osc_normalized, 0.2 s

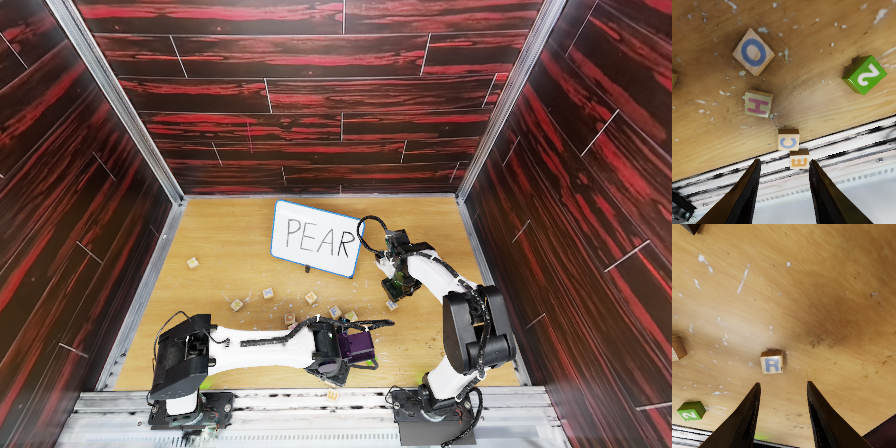R 286 -249 66, 7 -2 -100, 48 -87 5, 47. L 75 -45 69, 5 -3 -100, -37 -93 1, 46. Camera -102 -57 908, 61 -1 -79, -1 -100 0

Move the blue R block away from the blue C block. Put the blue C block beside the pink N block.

[0.000, 0.007, -0.006, -0.002, 0.023, 0.012, 0.04, -0.018, -0.022, -0.003, -0.002, 0.012, -0.002, 0.04]
